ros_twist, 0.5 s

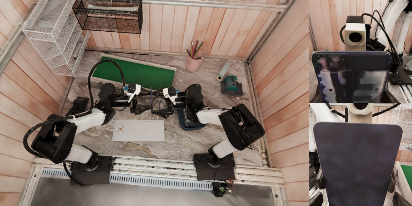R 232 -10 212, 0 100 1, 100 0 1, 92. L 231 6 240, -1 -100 -1, -100 1 2, 70. Camera -151 0 942, 46 -2 -89, -3 -100 0

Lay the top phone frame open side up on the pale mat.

right_twist: {linear: {x: -0.004, y: -0.115, z: -0.029}, angular: {x: -0.16, y: 0.19, z: -0.11}}
right_gripper: {position: 0.093}
left_twist: {linear: {x: 0.000, y: 0.000, z: -0.001}, angular: {x: 0.00, y: 0.00, z: 0.00}}
left_gripper: {position: 0.057}
